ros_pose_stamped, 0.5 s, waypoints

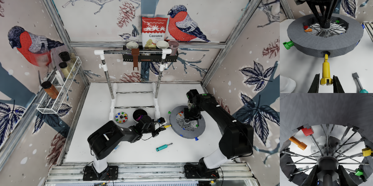R 296 -261 129, 2 0 -100, -15 -99 0, 32. L 249 -91 102, 22 -91 -36, -97 -23 -1, 19. Camera -93 87 894, 63 -2 -77, -1 -100 1
right_pose: {position: {x: 0.2959, y: -0.2615, z: 0.1291}, orientation: {x: -0.997, y: 0.077, z: -0.008, w: 0.002}}
right_gripper: {position: 0.0321}
left_pose: {position: {x: 0.2494, y: -0.0915, z: 0.1019}, orientation: {x: 0.647, y: -0.512, z: 0.445, w: 0.348}}
left_gripper: {position: 0.0194}

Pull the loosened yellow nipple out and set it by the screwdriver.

right_gripper: {position: 0.0000}
left_pose: {position: {x: 0.2464, y: -0.0797, z: 0.1058}, orientation: {x: 0.642, y: -0.516, z: 0.449, w: 0.345}}
left_gripper: {position: 0.0000}
